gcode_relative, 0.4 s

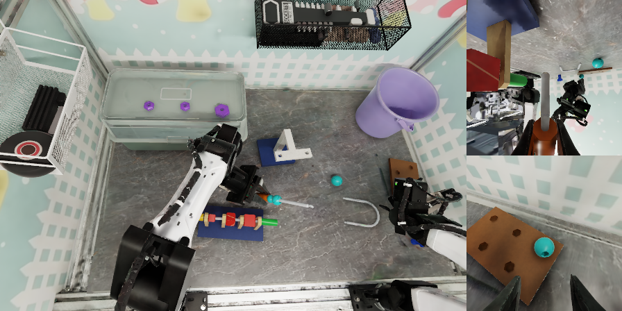R 255 -450 57, 28 -77 -58, -94 -34 0, 50. L 266 51 146, -30 -75 -58, 90 -43 8, 18. Camera 127 179 750, 40 -8 -91, -4 -100 7

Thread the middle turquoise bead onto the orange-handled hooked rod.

T1 G91 G1 X2.5 Y-9.0 Z-6.3 A-1.0 B-0.3 C1.3 S50.5
T2 G91 G1 X0.0 Y0.0 Z0.0 A0.0 B0.0 C0.0 S0.0
